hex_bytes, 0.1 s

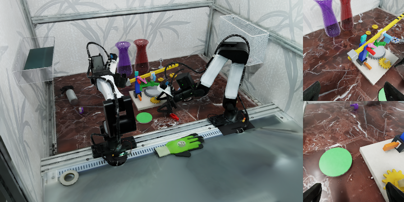R 39 801 1048, -88 47 1, 0 -3 100, 93. L -172 641 1054, 29 46 84, 95 0 -32, 93. Camera 861, 0 60 80, 100 0 0

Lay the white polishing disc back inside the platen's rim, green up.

7F87B083C81781580100080A8017FA7FE80F80B000
